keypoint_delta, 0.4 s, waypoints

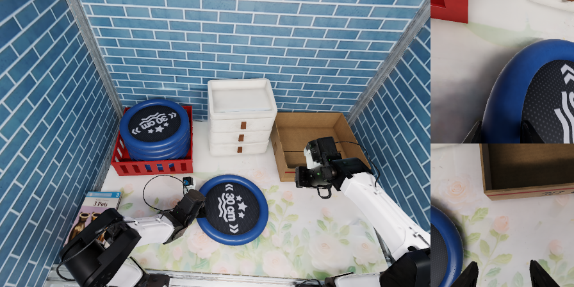R 334 705 394, 2 92 40, 100 0 -6, 49. L -41 843 372, 27 69 68, 95 -32 -4, 35. Camera 885, 2 79 62, 100 -3 0

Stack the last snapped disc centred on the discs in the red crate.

R500500500496500500505500500 L504494503470508502537486499
